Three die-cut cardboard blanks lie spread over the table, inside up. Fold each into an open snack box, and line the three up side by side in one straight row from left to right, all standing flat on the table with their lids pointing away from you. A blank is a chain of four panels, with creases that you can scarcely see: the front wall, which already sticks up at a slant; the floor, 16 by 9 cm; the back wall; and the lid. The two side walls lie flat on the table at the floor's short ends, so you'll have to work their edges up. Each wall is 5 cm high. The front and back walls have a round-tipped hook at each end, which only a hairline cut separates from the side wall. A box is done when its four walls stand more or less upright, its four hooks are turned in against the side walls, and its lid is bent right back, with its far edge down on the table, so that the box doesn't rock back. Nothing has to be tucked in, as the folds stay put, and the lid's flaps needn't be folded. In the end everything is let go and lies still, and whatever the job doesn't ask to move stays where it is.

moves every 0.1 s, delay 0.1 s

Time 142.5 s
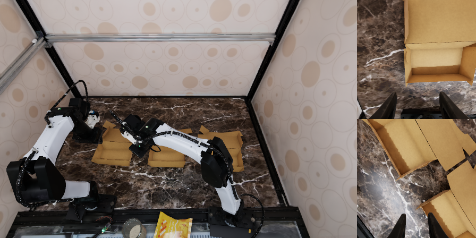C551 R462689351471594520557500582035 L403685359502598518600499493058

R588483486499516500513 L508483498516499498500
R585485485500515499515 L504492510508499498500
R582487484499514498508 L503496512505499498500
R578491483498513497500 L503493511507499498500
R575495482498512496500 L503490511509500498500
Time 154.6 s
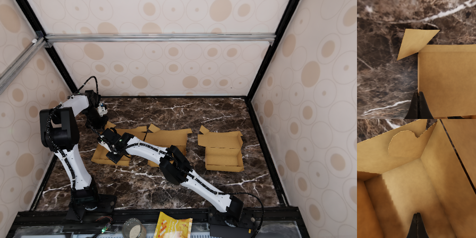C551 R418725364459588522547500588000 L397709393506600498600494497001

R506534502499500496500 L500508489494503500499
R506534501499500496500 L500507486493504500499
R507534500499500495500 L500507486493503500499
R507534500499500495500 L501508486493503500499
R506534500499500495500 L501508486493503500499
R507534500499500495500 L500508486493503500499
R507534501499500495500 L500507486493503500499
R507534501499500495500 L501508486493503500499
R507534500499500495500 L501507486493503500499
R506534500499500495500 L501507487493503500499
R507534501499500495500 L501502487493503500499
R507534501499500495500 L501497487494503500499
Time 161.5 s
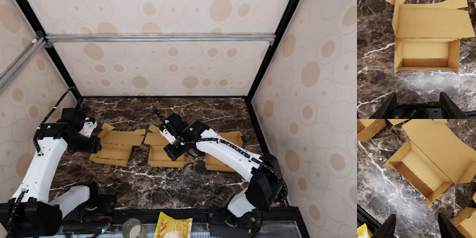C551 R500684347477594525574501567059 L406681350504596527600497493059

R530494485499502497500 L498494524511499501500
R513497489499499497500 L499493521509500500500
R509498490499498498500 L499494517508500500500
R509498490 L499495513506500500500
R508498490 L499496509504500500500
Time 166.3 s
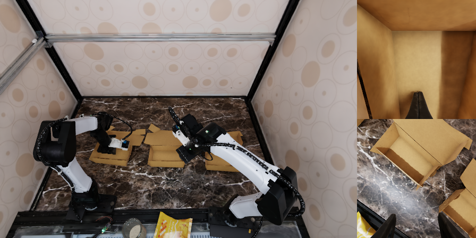C551 R511682343480595525577499564059 L414721367513599492491493401000

L501512501485500502500
L501512501483500503500
L500512500483500503500
L500513499484501503500
L500513499490501502500
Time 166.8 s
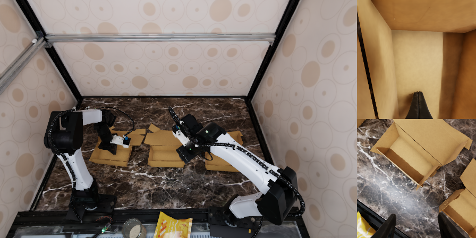C551 R511682343480595525577499564059 L414721367512595471493472404000

L500513500495501502500
L500513501
L500513501
L500513501
L500513501
L500513501
L500513501
L500509500506501501500
L500504499512501500500
L500492497518501499500
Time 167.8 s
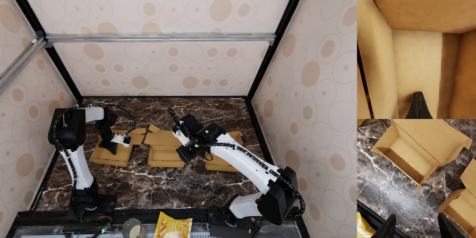C551 R511682343480595525577499564059 L415721367512594468493468405000

L499480495521501498500
L499461496522501498500
L499448500523501498500
L500443498520501498500
L499445490514501498500
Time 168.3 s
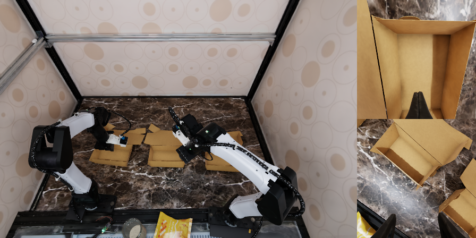C551 R511682343480595525577499564059 L415708366513599496492497400000

L496459488507486499516
L493470491504470499516
L489478491502452498527
L487479493503441497516
L484478493504432494524
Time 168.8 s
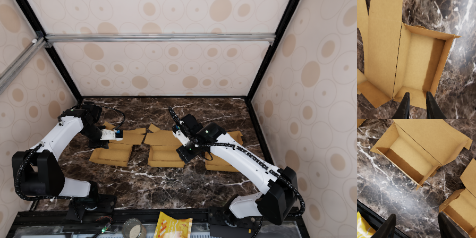C551 R511682343480595525577499564059 L413692363513598511519509402026

L481479492505427492516
L480480493505426489521
L481481495506428487514
L482483496507433485507
L482484498508438484500
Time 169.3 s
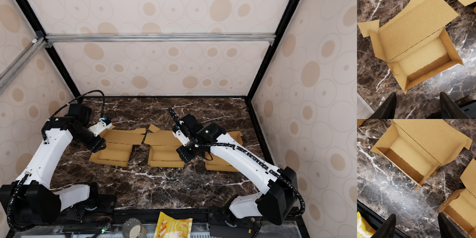C551 R511682343480595525577499564059 L409683357509596528586507449059

L486491500506456489500
L490496503504472494500
L493502505502485498500
L493503505501491500500
L493502505502494502500
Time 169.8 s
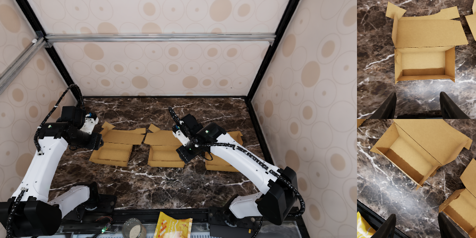C551 R511682343480595525577499564059 L408679355507594535599497489059

L494501505502496502500
L495501506502497502500
L496499506503499502500
L497499505503500501500
L498499504
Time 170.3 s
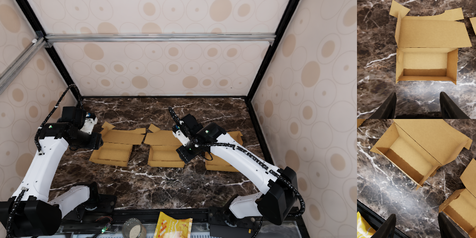C551 R511682343480595525577499564059 L407680356505594535600498493059

L499499502
hold
hold
hold
hold
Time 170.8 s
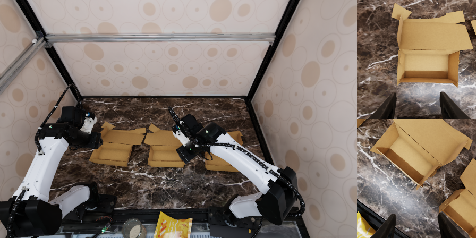C551 R511682343480595525577499564059 L406680357504593536600498494059

hold
hold
hold
hold
hold
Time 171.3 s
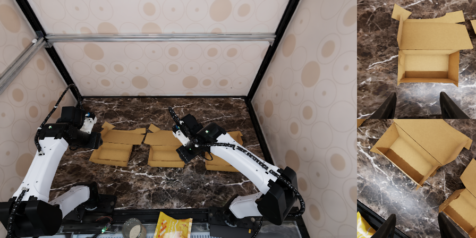C551 R511682343480595525577499564059 L406680357504593537600499493059

hold
hold
hold
hold
hold
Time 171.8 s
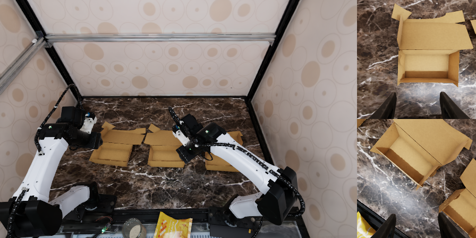C551 R511682343480595525577499564059 L406680357504593537600499493059

done
